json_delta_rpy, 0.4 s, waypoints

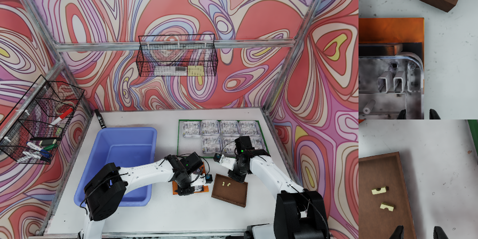R 275 -277 72, 23 7 -97, 86 -49 17, 27. L 218 -73 42, 2 -26 -97, -100 -6 0, 22. Camera -100 -44 873, 66 1 -75, -1 -100 -3

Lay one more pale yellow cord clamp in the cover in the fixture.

{"right": {"position": {"x": 0.0, "y": 0.0, "z": 0.2}, "grip": 0.30}, "left": {"position": {"x": -4.6, "y": -1.7, "z": 13.9}, "rotation": {"roll": -0.7, "pitch": -0.6, "yaw": 0.7}, "grip": 0.41}}
